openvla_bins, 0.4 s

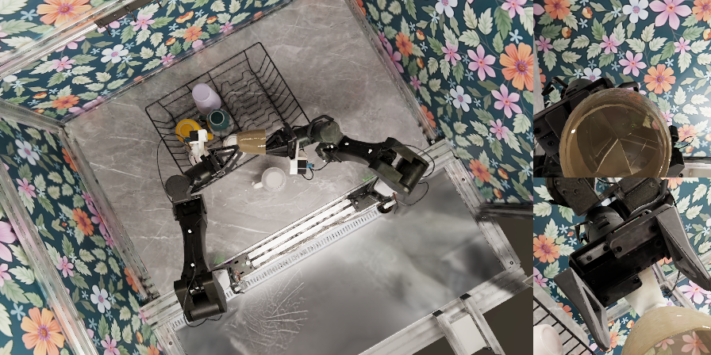R -9 -78 967, -92 34 -20, -2 -55 -83, 6. L -85 -72 936, 84 -55 2, -1 -6 -100, 88. Camera 1216, 0 -5 -100

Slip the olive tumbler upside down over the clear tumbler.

128 128 128 128 128 128 0 149 114 128 128 128 128 236
